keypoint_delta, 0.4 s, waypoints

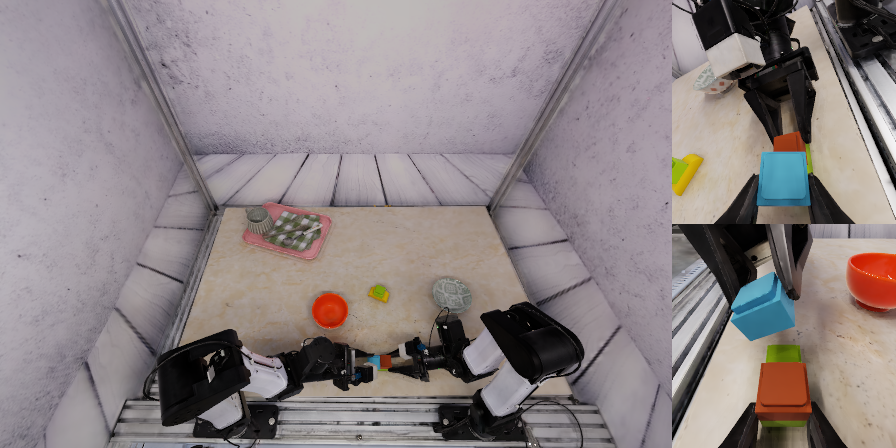R 154 870 233, -94 35 -1, -1 0 100, 30. L 82 819 218, 89 41 19, -1 44 -90, 31. Camera 895, 0 76 65, 100 0 0

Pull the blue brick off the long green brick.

R500500500500500530500500470 L452517533507476486506518435
